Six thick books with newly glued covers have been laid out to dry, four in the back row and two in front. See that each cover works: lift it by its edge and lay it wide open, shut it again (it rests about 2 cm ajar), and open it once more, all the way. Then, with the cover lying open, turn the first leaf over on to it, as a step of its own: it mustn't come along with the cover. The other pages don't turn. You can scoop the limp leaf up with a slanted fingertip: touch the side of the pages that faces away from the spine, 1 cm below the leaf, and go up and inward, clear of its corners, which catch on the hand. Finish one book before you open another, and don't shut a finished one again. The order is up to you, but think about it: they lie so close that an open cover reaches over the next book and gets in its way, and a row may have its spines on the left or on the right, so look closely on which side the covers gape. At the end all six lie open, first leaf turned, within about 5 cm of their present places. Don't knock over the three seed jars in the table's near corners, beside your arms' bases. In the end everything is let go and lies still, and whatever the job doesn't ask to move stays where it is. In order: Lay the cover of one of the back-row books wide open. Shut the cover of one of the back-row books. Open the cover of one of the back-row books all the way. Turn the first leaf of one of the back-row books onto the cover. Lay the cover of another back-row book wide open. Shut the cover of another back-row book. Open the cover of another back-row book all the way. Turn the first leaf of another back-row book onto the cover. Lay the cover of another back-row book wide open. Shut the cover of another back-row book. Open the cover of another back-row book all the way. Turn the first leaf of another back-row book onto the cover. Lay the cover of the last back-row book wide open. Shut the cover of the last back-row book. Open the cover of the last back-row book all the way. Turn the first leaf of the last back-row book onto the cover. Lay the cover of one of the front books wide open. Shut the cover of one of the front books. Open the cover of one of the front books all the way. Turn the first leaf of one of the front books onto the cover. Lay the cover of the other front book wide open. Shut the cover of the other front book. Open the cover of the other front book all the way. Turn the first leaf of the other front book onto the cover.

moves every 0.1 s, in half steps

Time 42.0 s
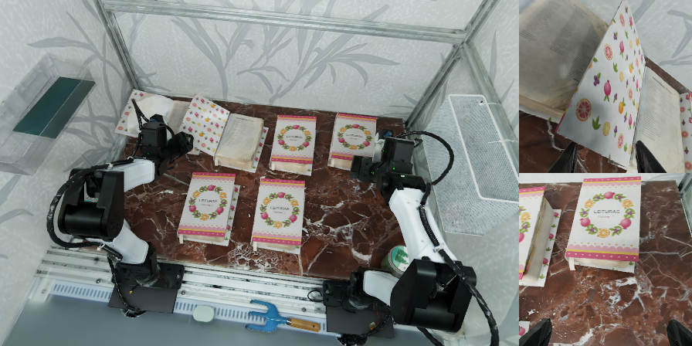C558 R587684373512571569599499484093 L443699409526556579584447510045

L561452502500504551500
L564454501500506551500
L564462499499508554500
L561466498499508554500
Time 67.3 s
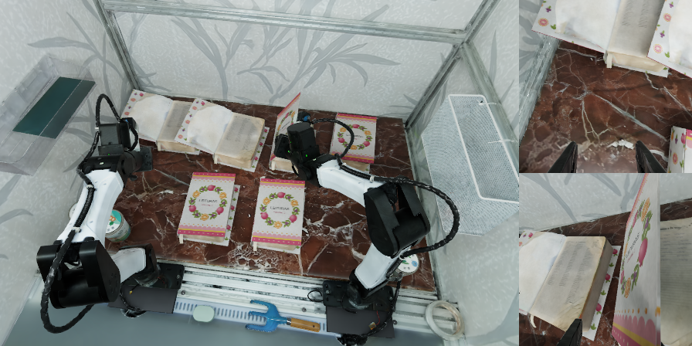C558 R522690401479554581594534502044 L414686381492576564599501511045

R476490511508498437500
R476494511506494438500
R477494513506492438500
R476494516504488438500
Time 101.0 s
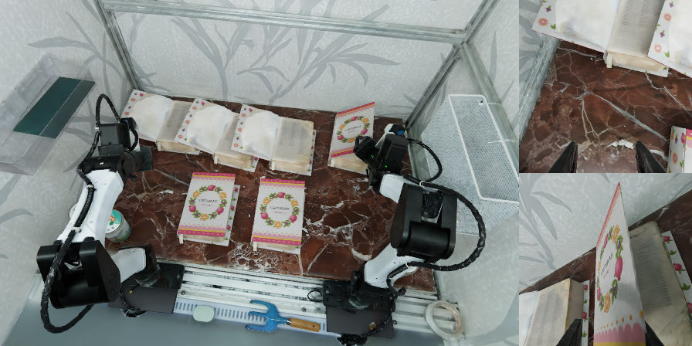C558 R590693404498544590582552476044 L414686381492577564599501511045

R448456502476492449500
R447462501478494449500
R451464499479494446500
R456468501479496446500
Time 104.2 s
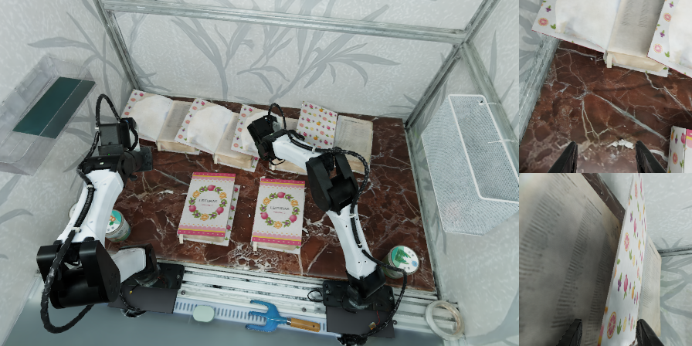C558 R541709415565548559558418504044 L414686381492577564599501511045

R508484494502506490500
R508486494502506490500
R506488495501504493500
R505494496500502496500
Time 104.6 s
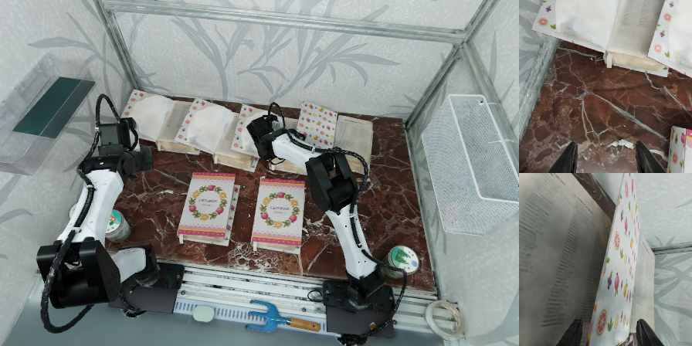C558 R542707415567546558555417502044 L414686381492577564599501511045

R503498496
hold
hold
hold
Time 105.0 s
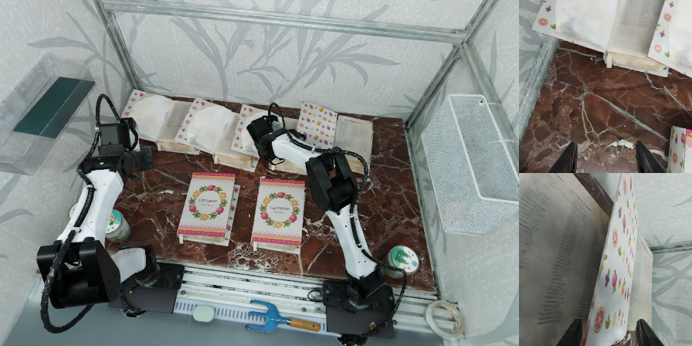C558 R542707414568545558554416502044 L414686381492577564599501511045

hold
R508478498505498511500
R516454497508496521500
R526432494511494532500
R528402498517492541500
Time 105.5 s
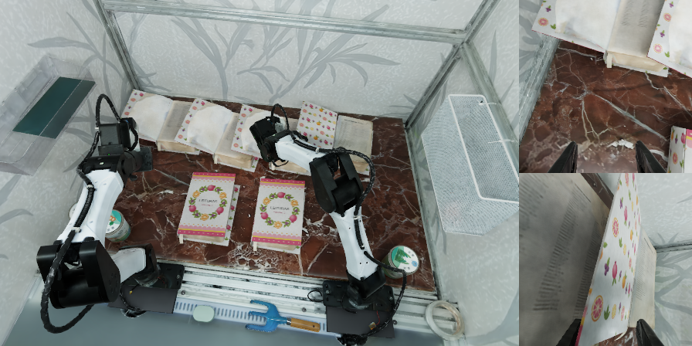C558 R544705412564549559559419503044 L414686381492577564599501511045

R537394503524494551500
R543404502526494554500
R546422498525494557500
R546434498526492559500
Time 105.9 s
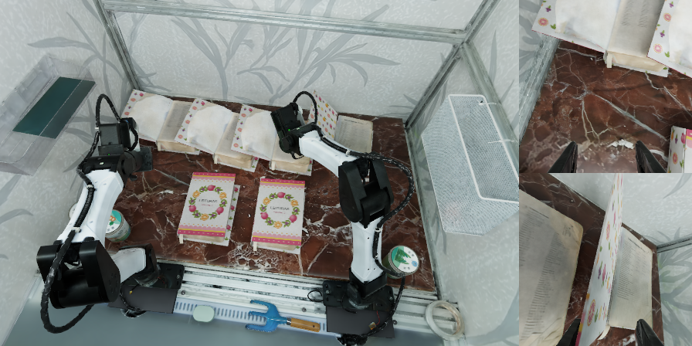C558 R553693410553556564576435495044 L414686381492577564599501511045

R545442497528492560500
R545444497531494561500
R539450497531496561500
R535452499532496562500
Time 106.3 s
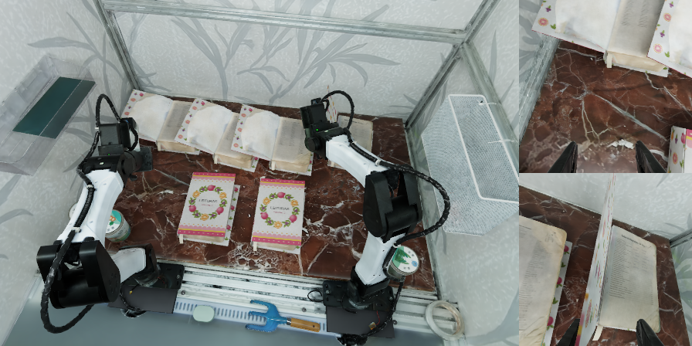C558 R563688408539562568589457488044 L414686381492577564599501511045

R532460498532498562500
R532464498533498562500
R532468498533500562500
R532472498533500562500
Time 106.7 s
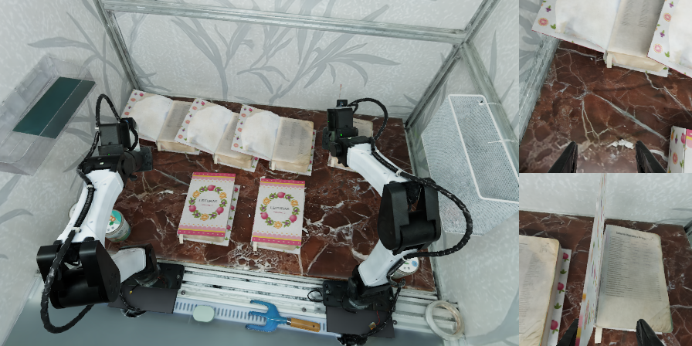C558 R572688405527563573596483479044 L414686381492577564599501511045

R533474500535500561500
R535476499535500561500
R536482501537500560500
R536484501537500560500
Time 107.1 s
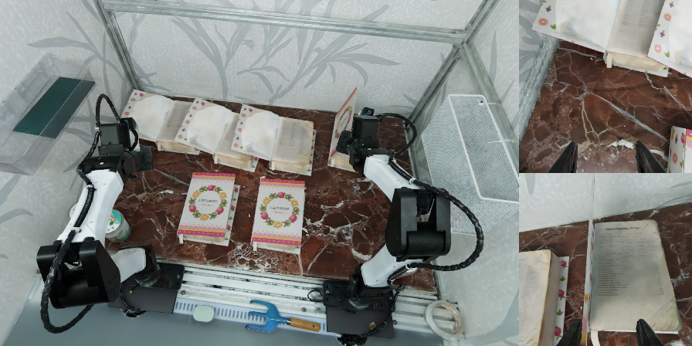C558 R581692403516562577595511471044 L414686381492577564599501511045

R537486503538500557500
R537484504539500555500
R536484505543500553500
R534490506542500551500
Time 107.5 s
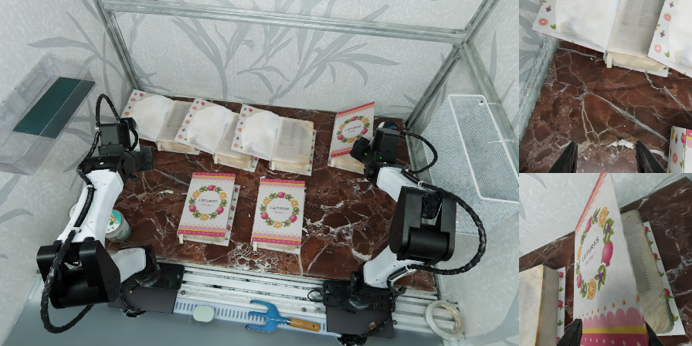C558 R592697401508557582586538465044 L414686381492577564599501511045

R526504508542500551500
R519516511540500547500
R505504511534496535500
R500494513536496529500
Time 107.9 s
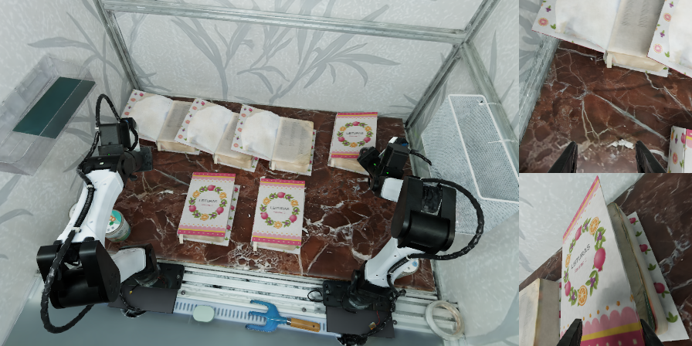C558 R598706400503551586572559463044 L414686381492577564599501511045

R496482515536496525500
R497488512535496523500
R499490507530496521500
R494484507527496516500
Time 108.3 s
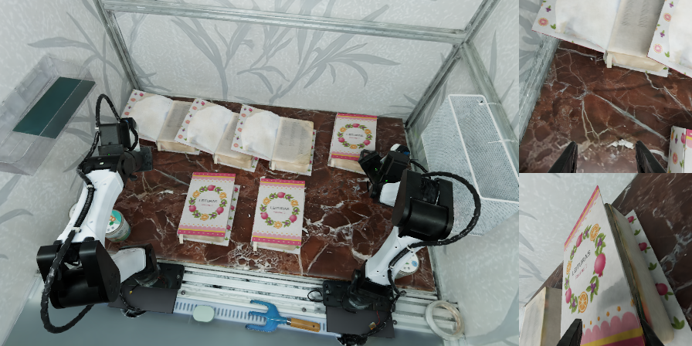C558 R599710401501544590563570465044 L414686381492577564599501511045

R492478506525494510500
R491478504522492505500
R494484501519492502500
R497488499515490499500
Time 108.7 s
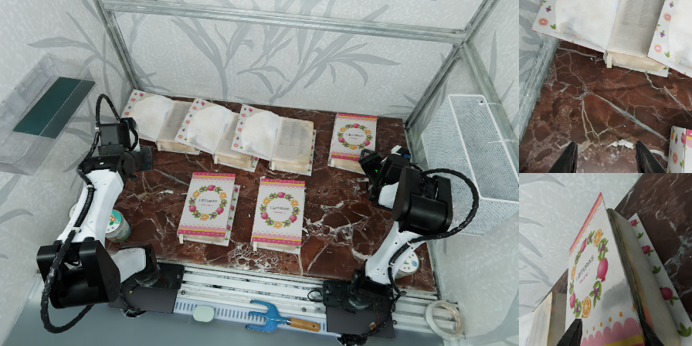C558 R599710402501538592560574469044 L414686381492577564599501511045

R500492496513490498500
R501494493510492498500
R499494494508492498500
R497494493506492499500
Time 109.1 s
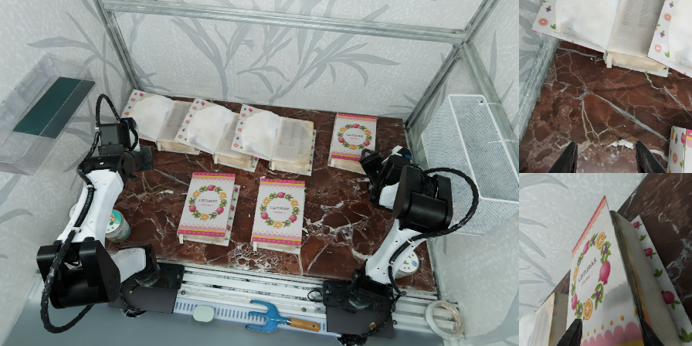C558 R600710402499536593560575471044 L414686381492577564599501511045

R497494493505494497500
R497494493505494497500
R497494493505494497500
R495494494505494497500
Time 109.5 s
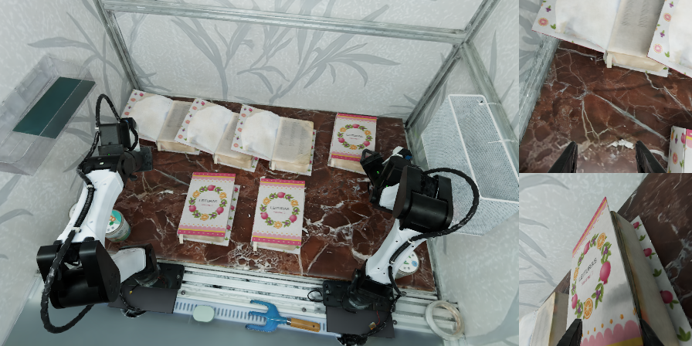C558 R600710401499535594560575472044 L414686381492577564599501511045

R494494496504494498500
R495496498504496498500
R494496501
R496496502
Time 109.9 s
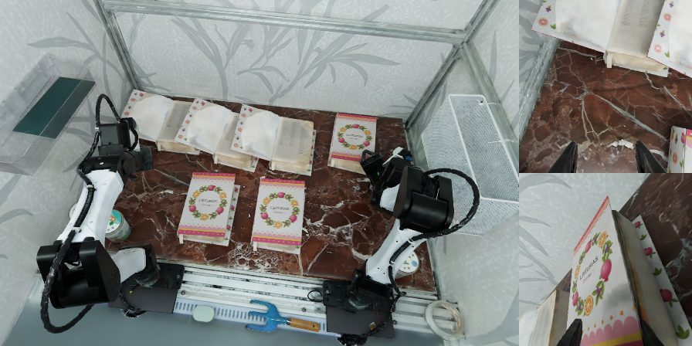C558 R600710401498534594560575474044 L414686381492577564599501511045

R496496502
R496496502
R496496502
R496496502
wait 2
R504476503
R507454501
R495440503493494486500
R482426509489490472500
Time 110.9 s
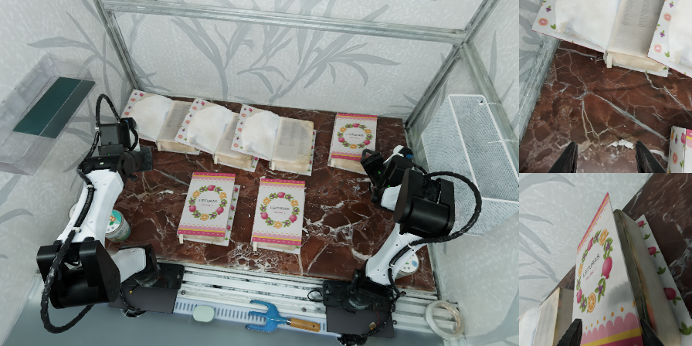C558 R599706400497536593563574474044 L414686381492577564599501511045

R470422512486486460500
R463432511481488456500
R456446505476490454500
R454454502473492453500
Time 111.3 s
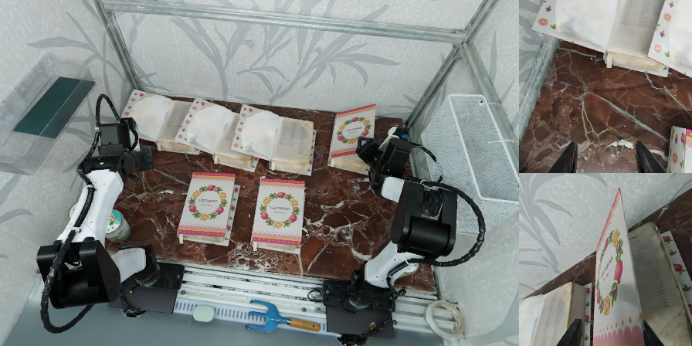C558 R592694404496540591579558478044 L414686381492577564599501511045

R452460501472494451500
R451464499473496448500
R453470498473498447500
R456472496474500446500
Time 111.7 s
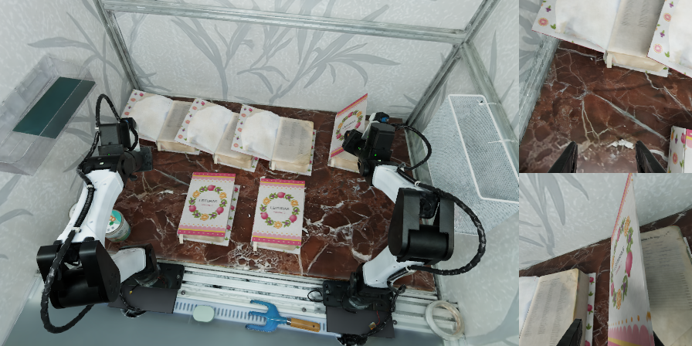C558 R580689406499550587591536481044 L414686381492577564599501511045

R463476497475500443500
R468478497477502442500
R471488498479502441500
R472498502479502441500
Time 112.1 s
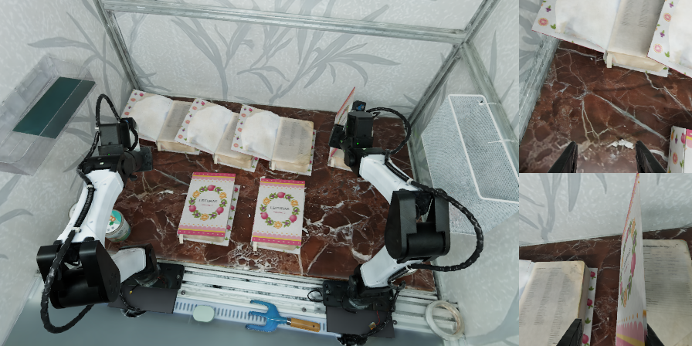C558 R569685408507555583598510485044 L414686381492577564599501511045

R474512501474504441500
R477514502474504439500
R479514503475506439500
R479514503475506439500
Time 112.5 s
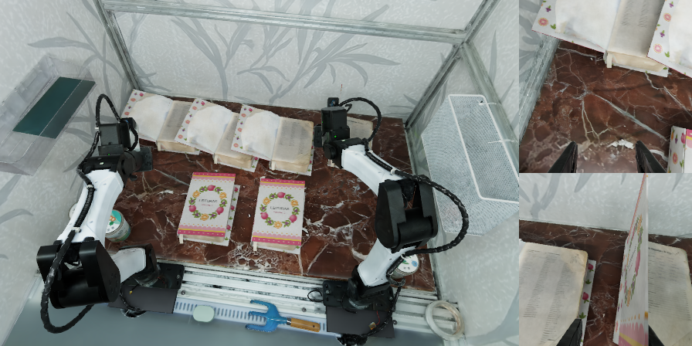C558 R561687410519559578598483489044 L414686381492577564599501511045

R481518502477508438500
R478522501477508438500
R478528501477510438500
R477530502477510438500
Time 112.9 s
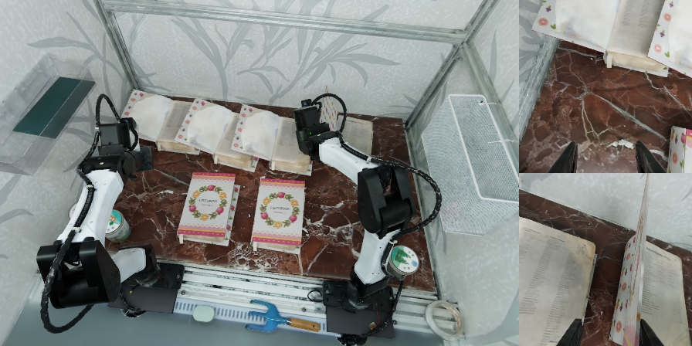C558 R552693413533560573590457495044 L414686381492577564599501511045

R478532501477512438500
R481534498478514440500
R498518492484514452500
R506514490488514455500
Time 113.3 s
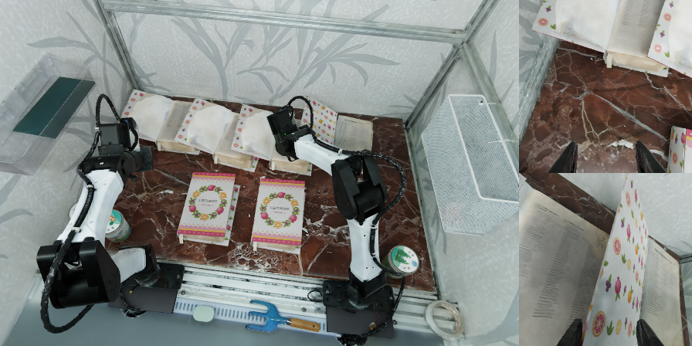C558 R544701414545558567578438501044 L414686381492577564599501511045

R511508490488514457500
R507508497491514458500
R512508492491514462500
R509504487493512466500
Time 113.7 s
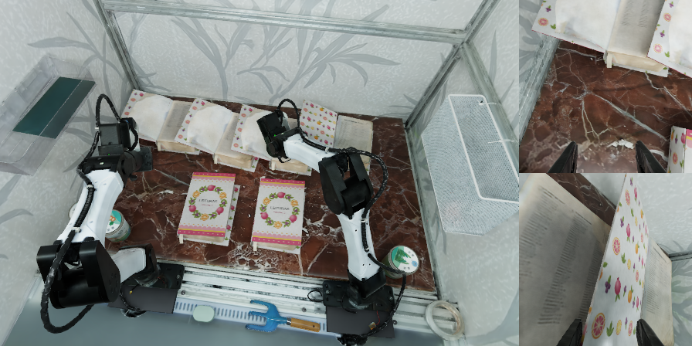C558 R542706415555555564569428502044 L414686381492577564599501511045

R512496488494512469500
R511494490495512471500
R511496490496512473500
R509498491497512475500
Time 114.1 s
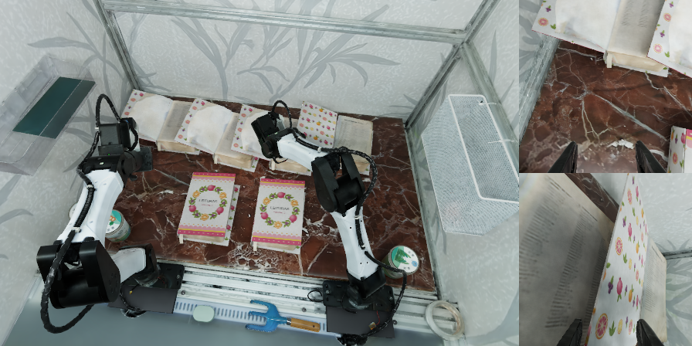C558 R541708416560552561563423503044 L414686381492577564599501511045

R508498489497510475500
R510496489498510477500
R512492488499508478500
R515486489500508482500
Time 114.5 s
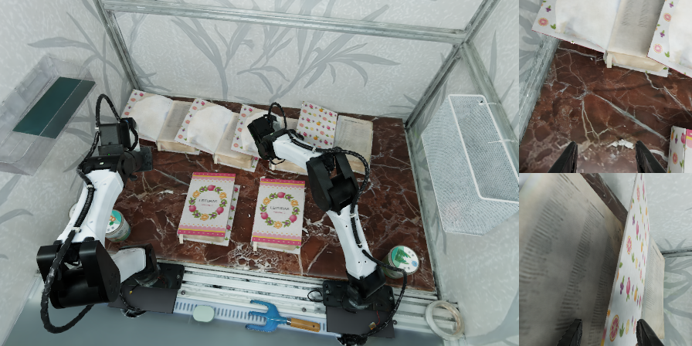C558 R541710416563550559560420504044 L414686381492577564599501511045

R515482491501508484500
R514482491502508486500
R512484492503506488500
R511488490501506488500
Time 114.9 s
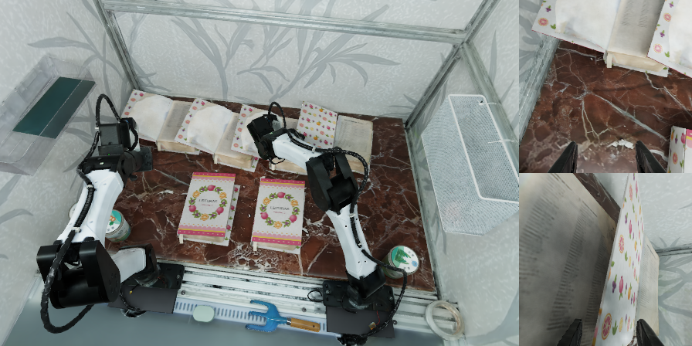C558 R541708415566547559557418502044 L414686381492577564599501511045

R509492491500504491500
R506496495499502494500
R504498498
hold
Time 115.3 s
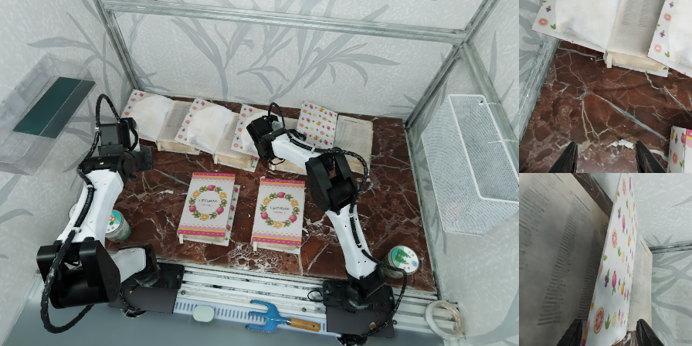C558 R542707414568545558554416501044 L414686381492577564599501511045

hold
hold
R477490507502498510500
R453480513507496519500
R454458515510498531500
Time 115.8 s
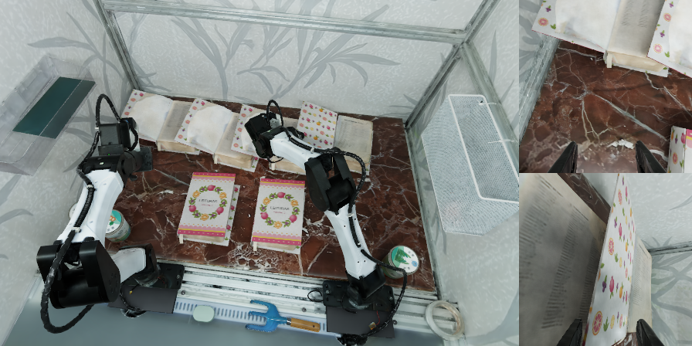C558 R539704416566545559557418499044 L414686381492577564599501511045

R466444512511498537500
R489436510509500538500
R503422507510500540500
R523410511516502548500
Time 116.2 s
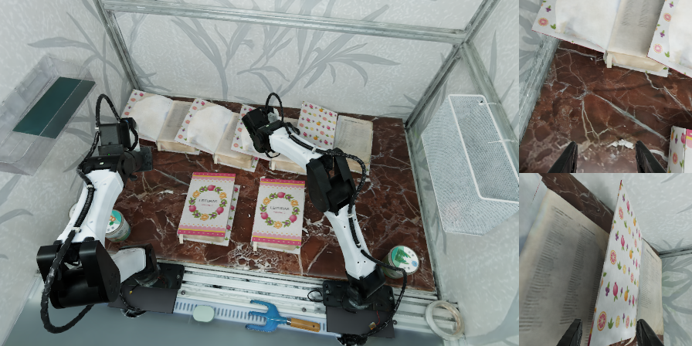C558 R536701417560552561567426497044 L414686381492577564599501511045

R535402514521504554500
R553422515523504558500
R561452513523502558500
R563478512520500557500
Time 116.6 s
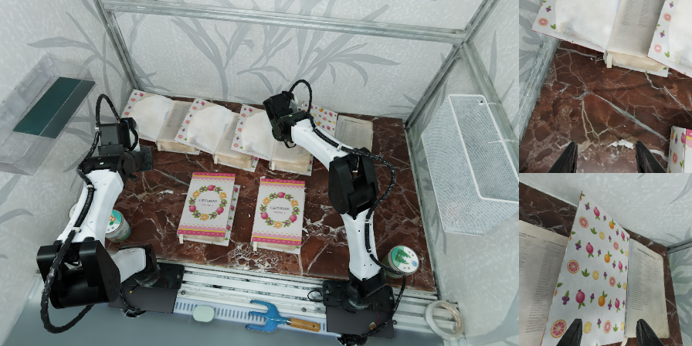C558 R547692418551560562581443488044 L414686381492577564599501511045

R559484517521500554500
R553478519525498552500
R551470518528496549500
R550468516528496546500
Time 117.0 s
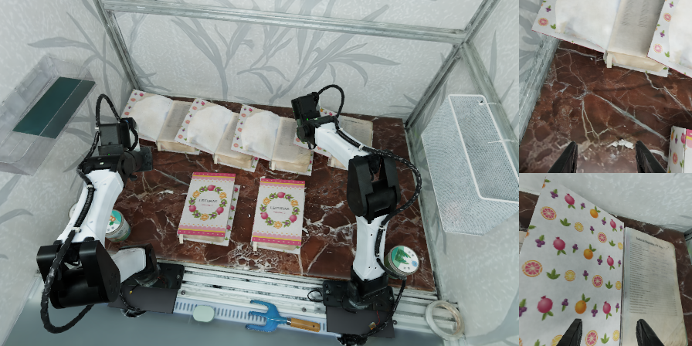C558 R560695418542566562590460482044 L414686381492577564599501511045

R551466518528496544500
R551468520527496543500
R552470517526496541500
R552472515528494540500
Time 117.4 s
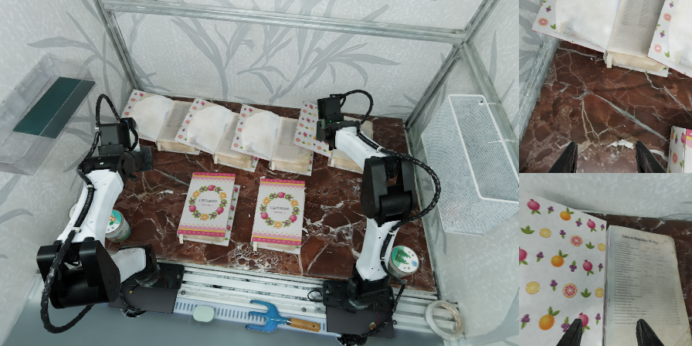C558 R572697418534569565594476476044 L414686381492577564599501511045

R551472514527494538500
R552472515529494537500
R550470516529494537500
R552470515530494536500
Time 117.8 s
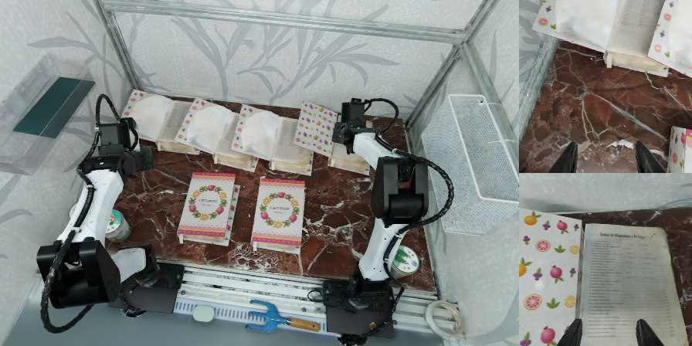C558 R584701418526570567596492472044 L414686381492577564599501511045

R551468514530494535500
R549466515530492535500
R550464516530492536500
R550468516530492536500
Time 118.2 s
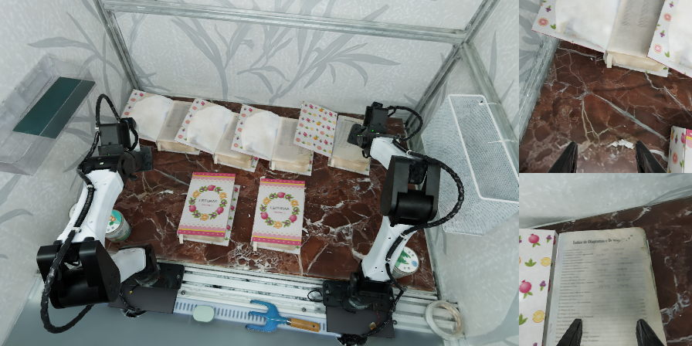C558 R597703418518568571594509468044 L414686381492577564599501511045

R549478515530494536500
R546490514529494537500
R544504513528492540500
R542520513528492544500
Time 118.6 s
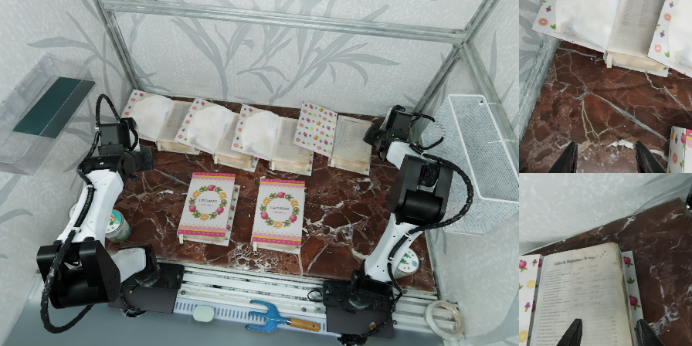C558 R608703419510563577590527465044 L414686381492577564599501511045

R536526512527492547500
R517514512524492537500
R493510512522490523500
R477506513519488511500
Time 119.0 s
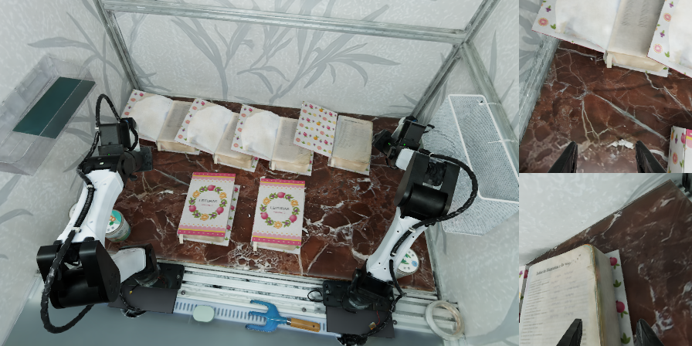C558 R615710419503560580583543464044 L414686381492577564599501511045

R475510512516486506500
R476514511513488505500
R479508508512488503500
R475500507512488503500
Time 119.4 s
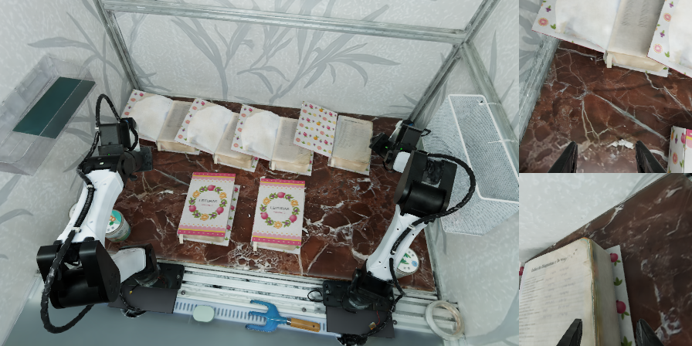C558 R614714419501559581582545466044 L414686381492577564599501511045

R471494509512488501500
R467494509510486502500
R466496507508486503500
R467500505506486504500
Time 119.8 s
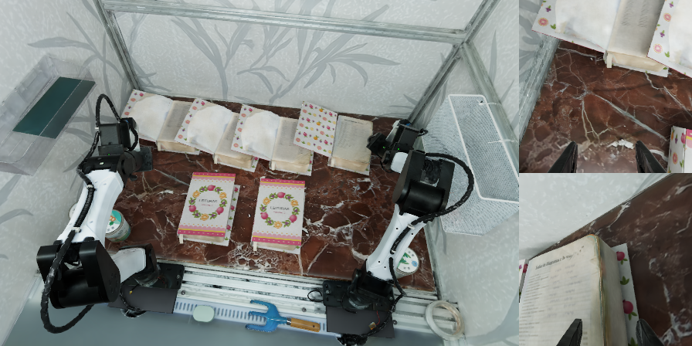C558 R612714420500559581583545467044 L414686381492577564599501511045

R472498502506488504500
R477498502508488503500
R480496500508490503500
R483496501508490503500
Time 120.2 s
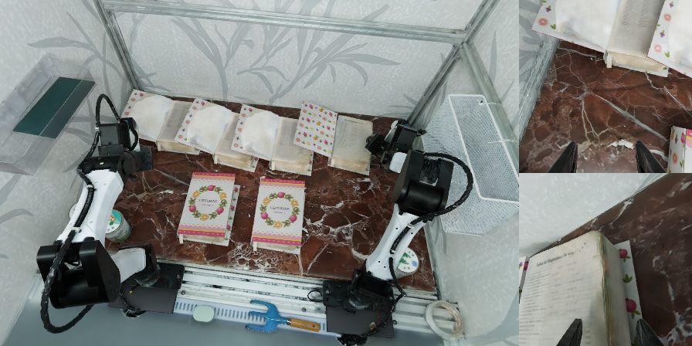C558 R611715420499559581583545468044 L414686381492577564599501511045

R483494501508490503500
R483492501508490503500
R486492502507492501500
R490492502504494500500
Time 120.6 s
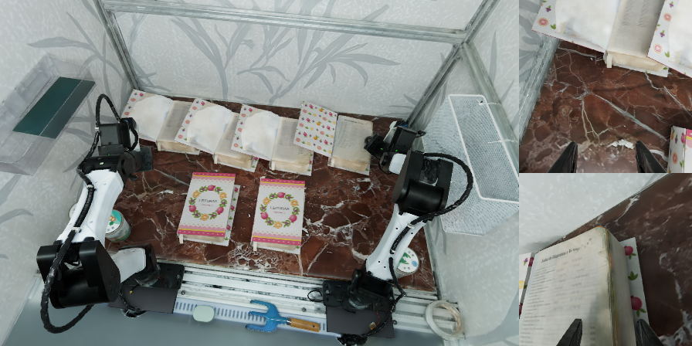C558 R609715420496557582583547471044 L414686381492577564599501511045

R495490503
R496494502
R498494501
R500496500
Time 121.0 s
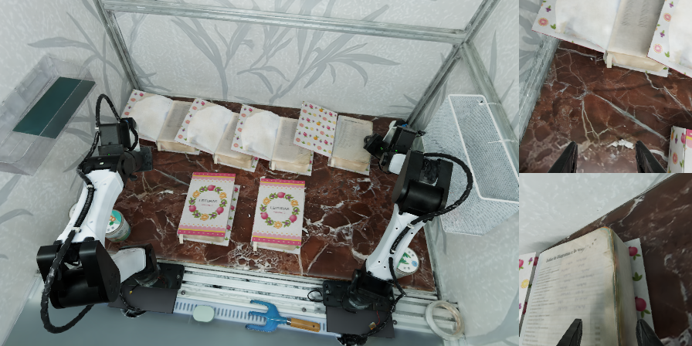C558 R608715420495557582583548473044 L414686381492577564599501511045

R501496502
R503496501
R503496501
R503496501
R503496501
R503496501
R503496501
R503496501
R486494504502498499500
R471492509502494499500
